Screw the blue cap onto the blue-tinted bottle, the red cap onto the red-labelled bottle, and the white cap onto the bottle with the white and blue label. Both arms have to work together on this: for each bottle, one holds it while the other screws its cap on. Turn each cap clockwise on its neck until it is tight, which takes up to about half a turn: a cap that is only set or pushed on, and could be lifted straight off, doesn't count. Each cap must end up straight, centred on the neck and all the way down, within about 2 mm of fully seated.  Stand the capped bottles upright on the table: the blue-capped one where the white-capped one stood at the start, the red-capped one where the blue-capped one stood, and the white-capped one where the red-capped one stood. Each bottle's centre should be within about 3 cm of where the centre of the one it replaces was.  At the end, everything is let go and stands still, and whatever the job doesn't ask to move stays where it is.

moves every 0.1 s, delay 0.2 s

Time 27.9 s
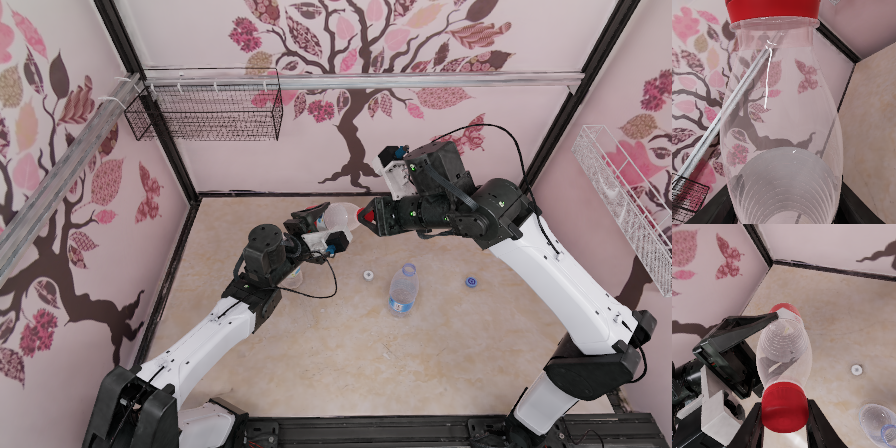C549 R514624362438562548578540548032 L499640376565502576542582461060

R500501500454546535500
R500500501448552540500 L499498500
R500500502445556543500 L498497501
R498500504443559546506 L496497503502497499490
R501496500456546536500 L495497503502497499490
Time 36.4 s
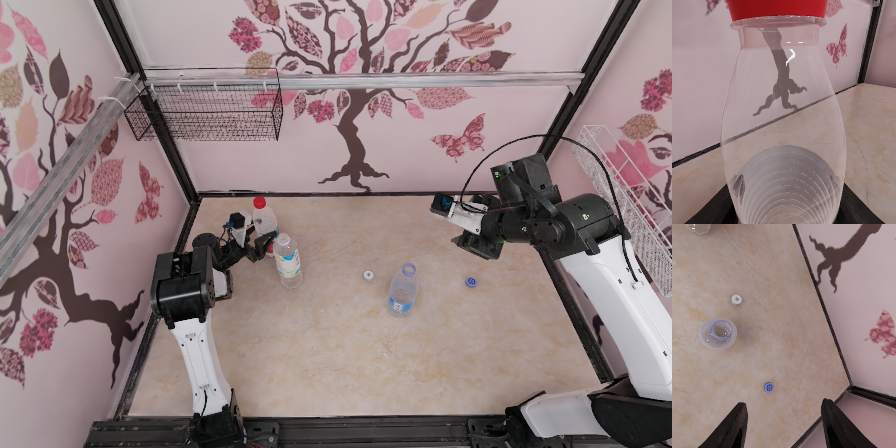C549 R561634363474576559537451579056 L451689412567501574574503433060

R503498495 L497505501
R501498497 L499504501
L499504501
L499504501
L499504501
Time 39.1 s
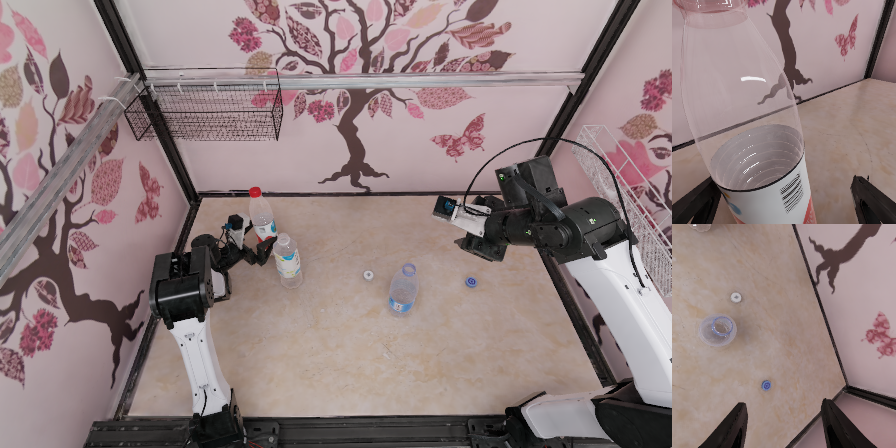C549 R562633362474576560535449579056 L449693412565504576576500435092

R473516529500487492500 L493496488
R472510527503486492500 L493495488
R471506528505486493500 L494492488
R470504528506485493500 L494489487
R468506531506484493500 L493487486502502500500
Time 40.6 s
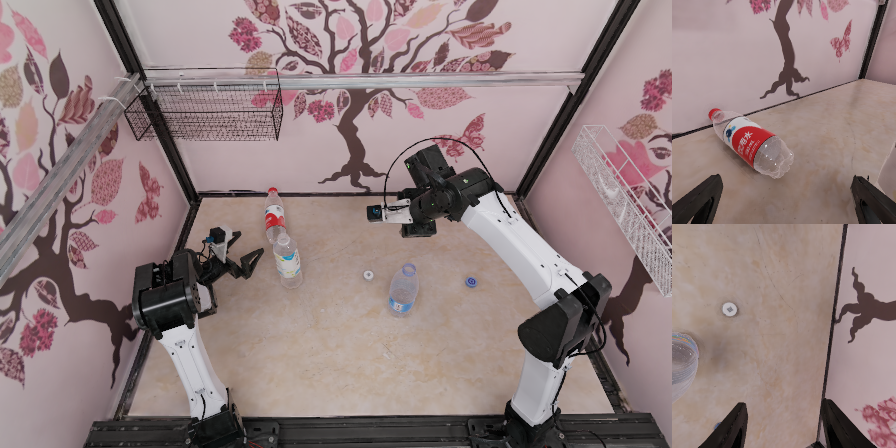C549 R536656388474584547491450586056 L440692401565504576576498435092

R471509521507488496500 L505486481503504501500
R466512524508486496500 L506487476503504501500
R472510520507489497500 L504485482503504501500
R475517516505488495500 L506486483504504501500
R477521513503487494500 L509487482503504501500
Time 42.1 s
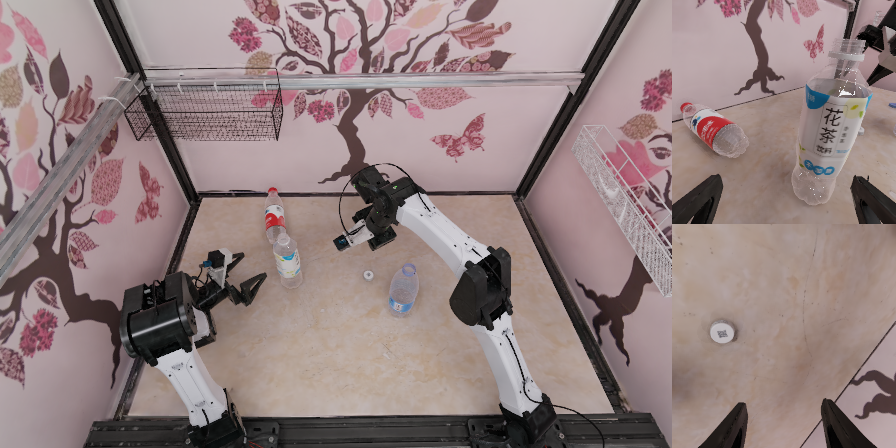C549 R519687398483594529450467580056 L446689380570504572572495431092

R508535477485492490500 L517491489504503502500
R508534478485492490500 L513492492503502502500
R507531479486492491500 L513494492503501502500
R506526481488493493500 L511492493503501502500
R503516484491494495500 L508493495503501502500
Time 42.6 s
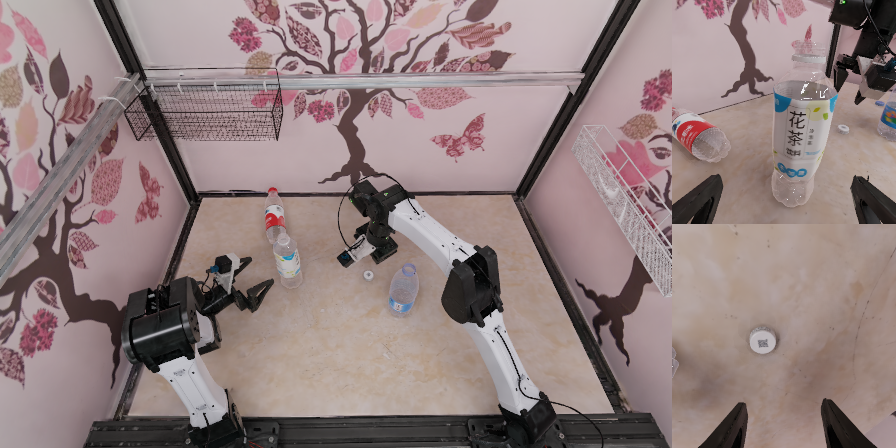C549 R523699392494599513442486580056 L452688375572504569569496428092

R501513487493495497500 L507493496503501502500
R501515488493495497500 L507493496503501502500
R500518488493495497500 L508494495503501502500
R500520488492496497500 L507494496503501502500
R500520488492496497500 L507494496503501502500
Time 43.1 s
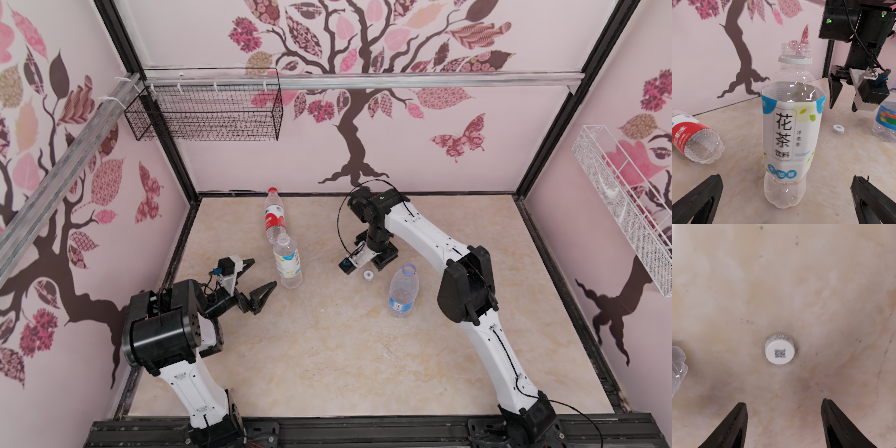C549 R524704390498600507439493579056 L454688373573504568569496427092

R500519489493496497500 L506493497503501502500
R500516489493496497500 L507493496503500502500
R499513490494496498500 L506493497503500501500
R499511490494496498500 L506494497
R499508490495496499500 L504494499
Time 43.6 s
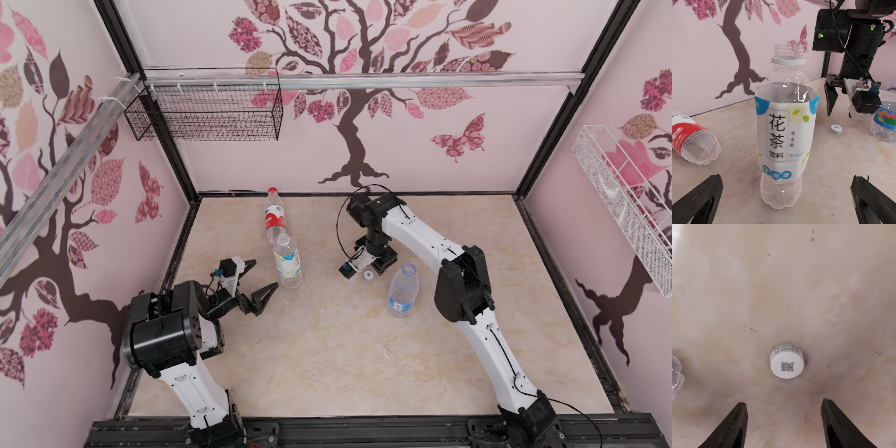C549 R525709390500600504439497579056 L455688372573504568568497427092

R499505491496496499500 L504495499
R499504491496496499500 L504496499
R499503491496497499500 L504496498
R498503491496497499500 L503497499
R499503491496497499500 L502496499
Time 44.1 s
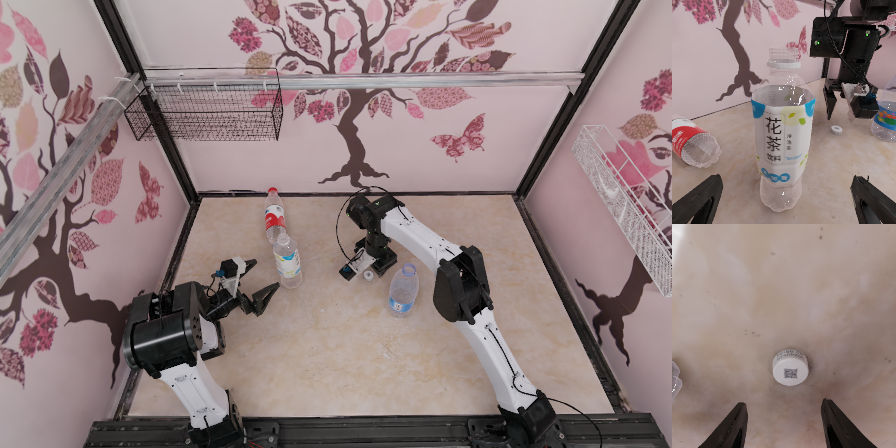C549 R525710389501600503438499579056 L456687372573504569569499427092

R499503493497498500500 L501497500
R500502496
R501501499
hold
hold
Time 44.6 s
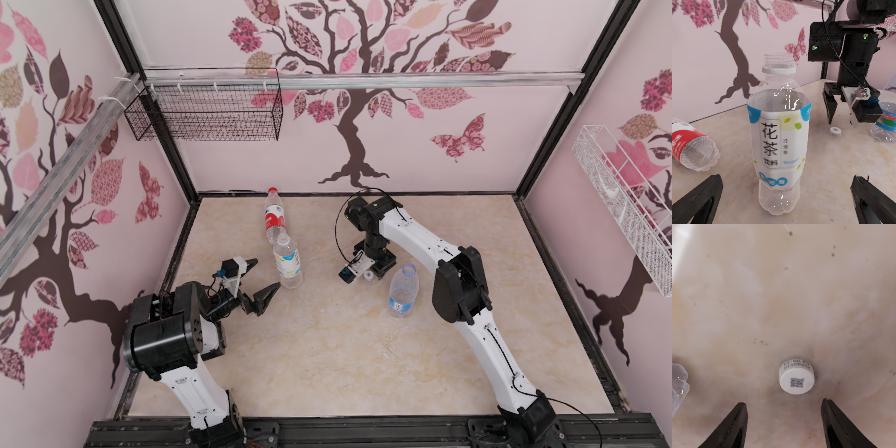C549 R524711387501600500436501577056 L456686372573503568568500427092

hold
hold
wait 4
R498503501 L504506506
R497506502 L507512512
R496510504 L512518519
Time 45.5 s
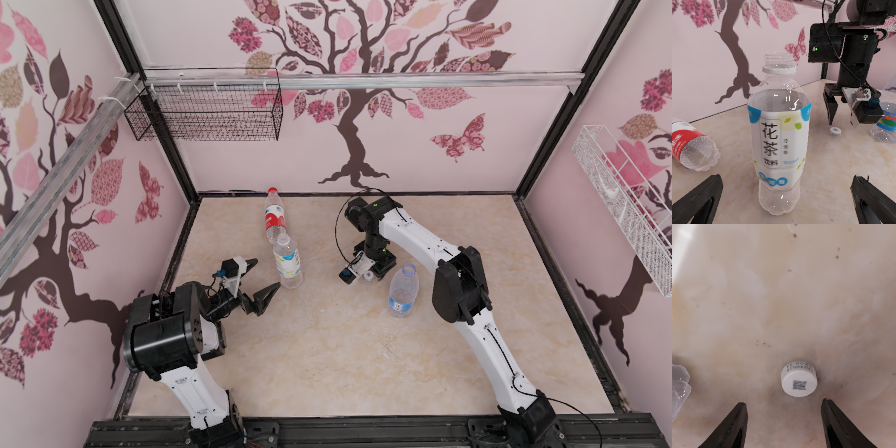C549 R524711387501600499436501577056 L456686372573503568568500427092

R495513505 L512519525
R495510506 L507510521
R494507507 L507504520503498501500
R493503508503500502500 L508501518503498501500
R494505508 L511503518
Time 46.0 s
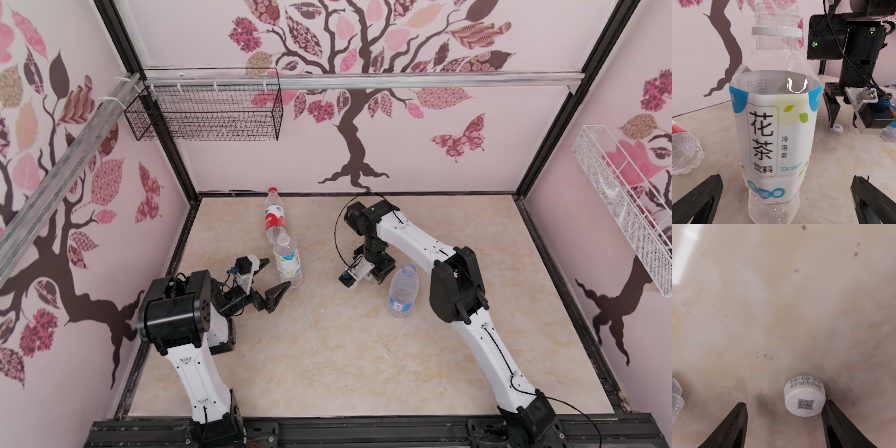C549 R524715387503600497436504576056 L462692377574505567567497426092

R494505507 L508505515
R494503507 L504505513
R494501507503500502500 L503503513
R494500508503500502500 L504503512
R494500507503500502500 L505503512
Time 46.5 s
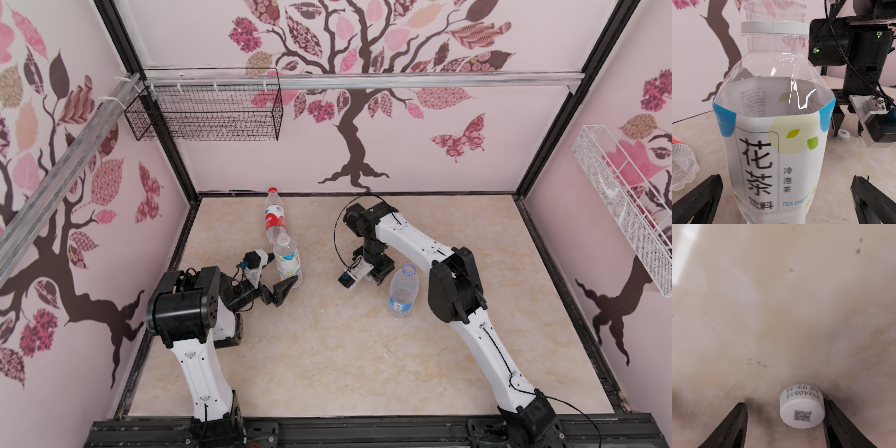C549 R524717387503600497436505576056 L466693381574504567567499426092

R494501507 L504505511
R495502506 L504505511
R495501506 L502506509
R495501506 L501506507
R496500505 L499506505
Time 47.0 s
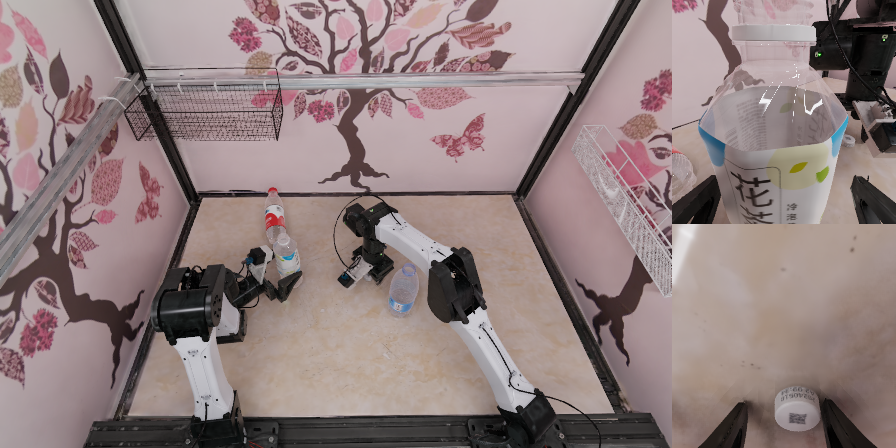C549 R524718388502600497436504577056 L469692384574503567567500426092

R496500505 L499506505
R496500505 L499506504
R496500505 L499506504
R496500505 L499504503
R497499503 L500502502
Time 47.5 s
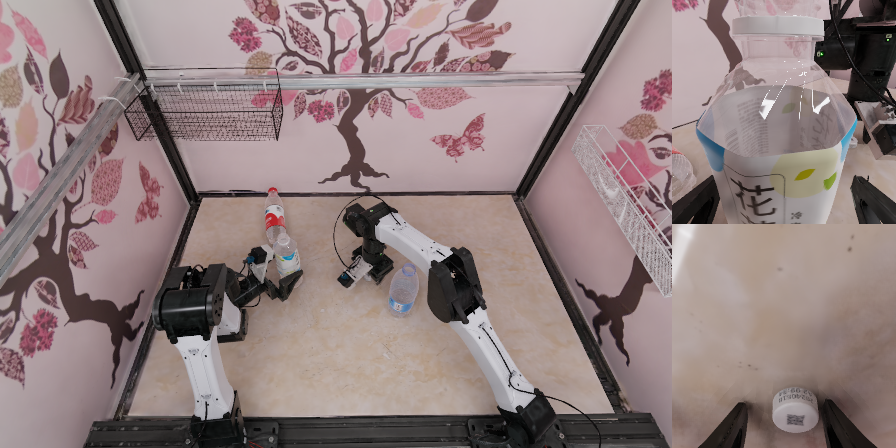C549 R523718388502600498436503577056 L469693385573504568568500427092

R498499502
hold
hold
hold
hold
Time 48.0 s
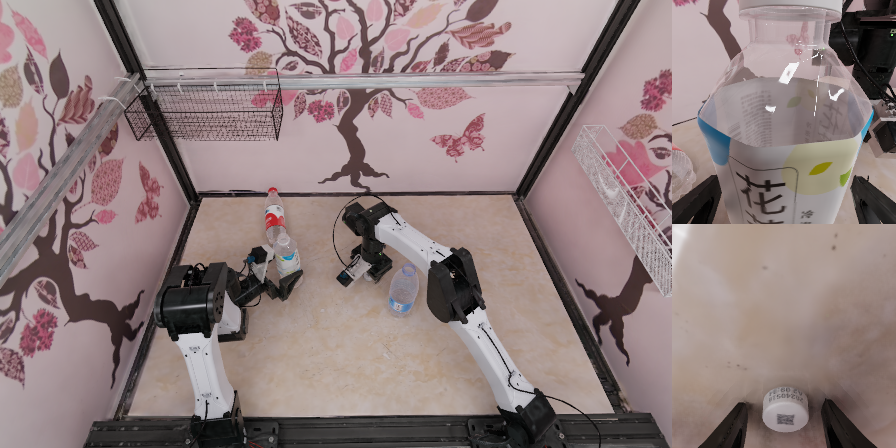C549 R523718389501600499436501577056 L469694386573504568568499427092

hold
R500500499499500499460 L500499500500500500460
R500500499499501499460 L500499500500500500460
R501500498499501499463 L500499500500500500460
R502501496499500499472 L500499500500500500460
R502501496499500499472 L500499500500500500460
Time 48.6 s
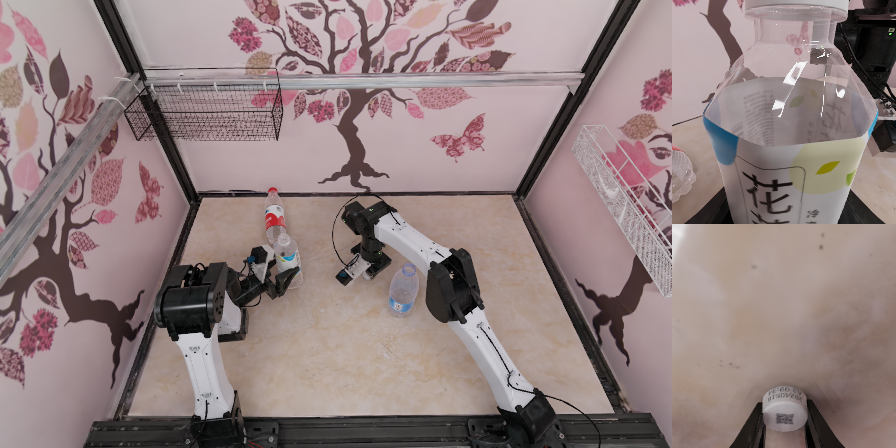C549 R522718390501600500436500577029 L469694386573504568568499427059

R502500497499500499472 L500499500500500500460
R502500497
R504490494 L500492500
R505480492 L500484500
R504461488502500501490 L501471499502500502490
R502442487505499504490 L502460499504500503490
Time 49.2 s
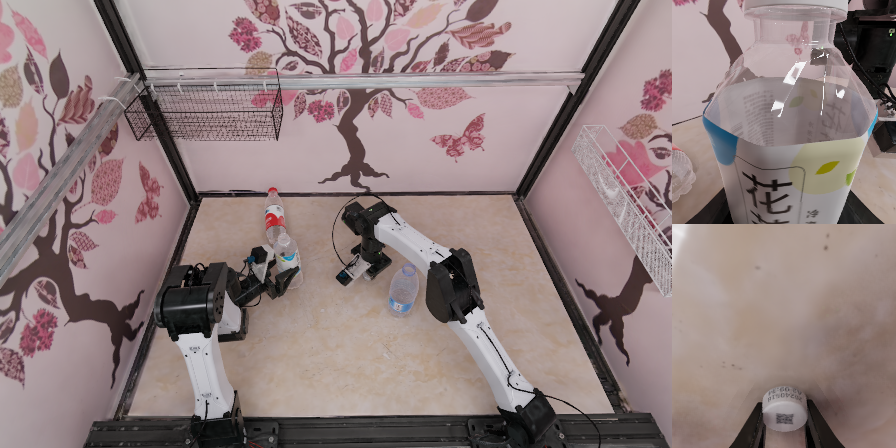C549 R522718389501600499436501576029 L469694386573504568568499427059

R495430491511498508490 L504463498507499505490
R487425498515498511490 L505472498507499507490
R484432501517497512490 L506482499507498509490
R486454504513498509490 L503489499505498508490
R487459503513498509490 L503488499507498509490
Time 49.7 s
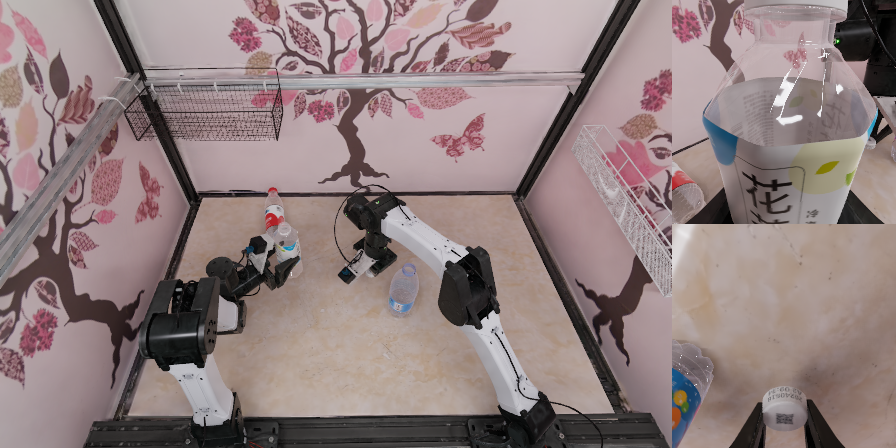C549 R522701383498600504434496575029 L471680385573502568568506427059

R486455503515498511490 L503487499509498510490
R485445502518497513490 L505485499511498511490
R485434500521495515490 L507482498512498511490
R486431500522495515490 L507482498513498511490
R488435499521494514490 L507482498513498512490
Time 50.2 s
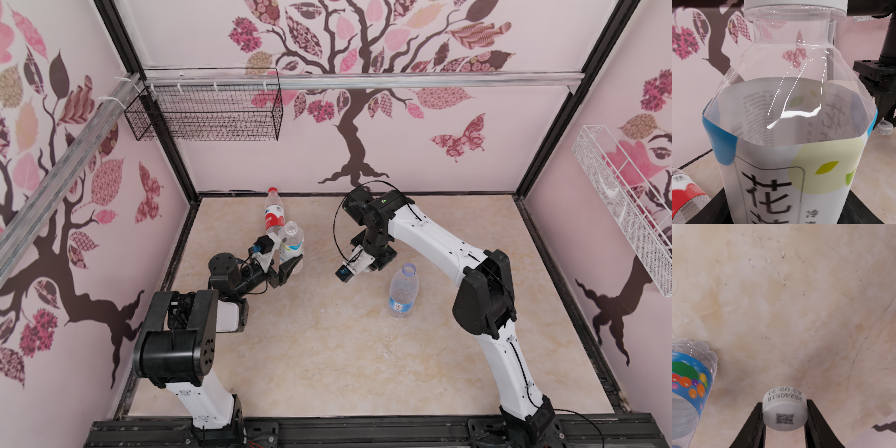C549 R518689380489598514431483571029 L473677384572504569568518429059

R493439496520493513490 L507482498512497512490
R497443493520492512490 L507482498512497512490
R501442490520492511490 L507481498512497512490
R498450496517493509490 L504485500510497509490
R500450495517493509490 L505483500510497509490
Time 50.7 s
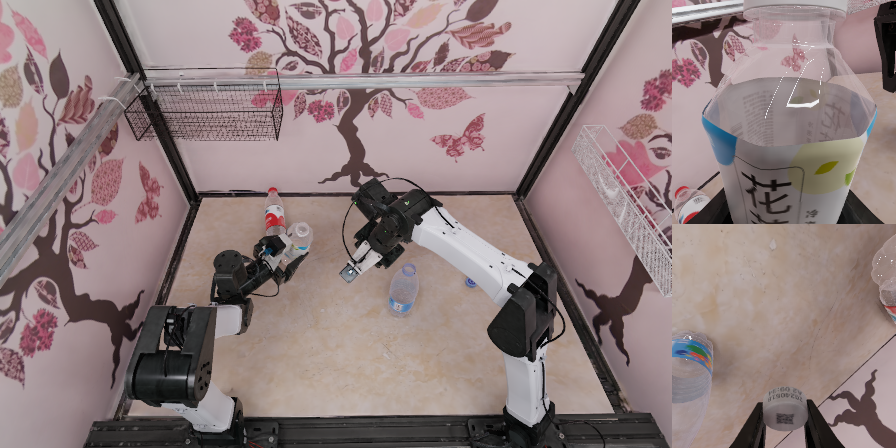C549 R517672373477593528430464561029 L477671383571503570565536433059

R503453492517493508490 L508480499510498510490
R508451486517492508490 L511475498511498511490
R505453490516493508490 L508477498510498509490
R508444486518491508490 L513473497511497510490
R511440479520489508490 L519468495512497513490
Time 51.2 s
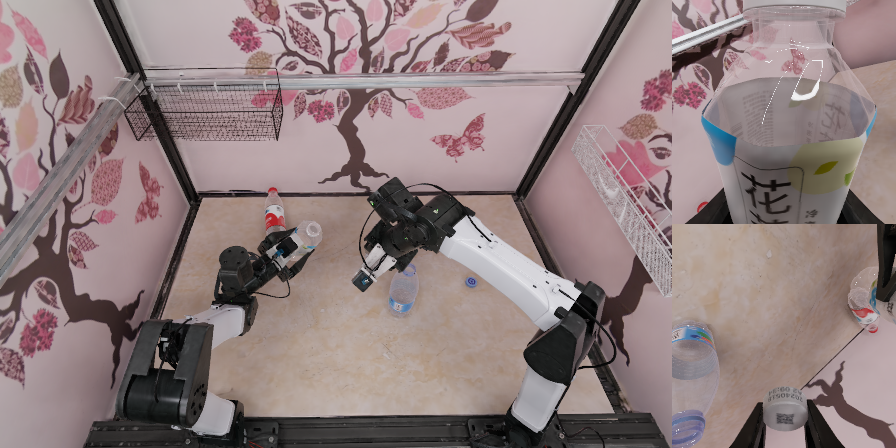C549 R520659366468588536427453550029 L481665382570503571561550438059

R513431472522487508490 L526457492515497515490
R513422469525486509490 L527450492517496516490
R504418478526486510490 L524456492515494516490
R495418487526487510490 L521464494513493517490
R488437500521491509490 L512478497509493514490
